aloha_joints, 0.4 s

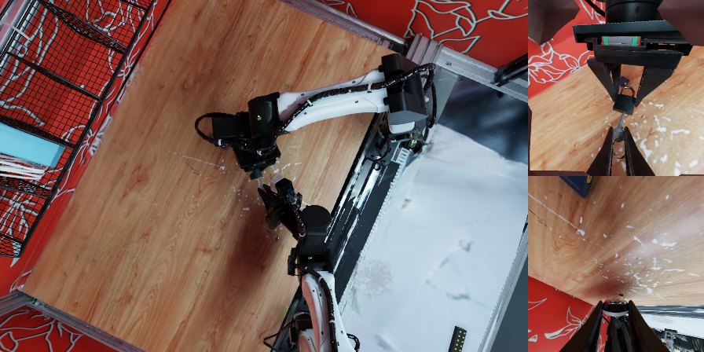R joints 33 114 92 -59 -24 78, 305 -24 97, -11 42 -90, -71 -67 -23, 32. L joints -62 89 32 25 -38 -1, 259 16 99, 85 -31 -41, -46 -83 -32, 15. Camera 251 39 872, 3 -7 -100, -90 -43 0
[-1.088, 1.555, 0.562, 0.429, -0.666, -0.011, 0.17, 0.580, 1.982, 1.601, -1.028, -0.425, 1.368, 0.35]

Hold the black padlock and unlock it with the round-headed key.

[-1.090, 1.554, 0.568, 0.429, -0.666, -0.014, 0.00, 0.597, 1.986, 1.606, -1.039, -0.446, 1.370, 0.00]
